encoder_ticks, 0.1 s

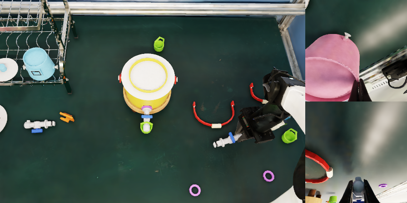R joints -9 100 63 -62 -16 64, 263 -305 58, -11 29 -95, -96 -26 3, 18. L joints 45 74 55 -73 0 81, 134 437 117, -3 -3 -100, -58 -81 4, 3. Camera -4 4 866, 43 -6 -90, -3 -100 5
1943,3191,2766,1339,1871,2772,18,2559,2891,2672,1217,2052,2968,3

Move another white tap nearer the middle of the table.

1993,3096,2651,1459,1813,3010,6,2559,2891,2672,1217,2052,2968,0
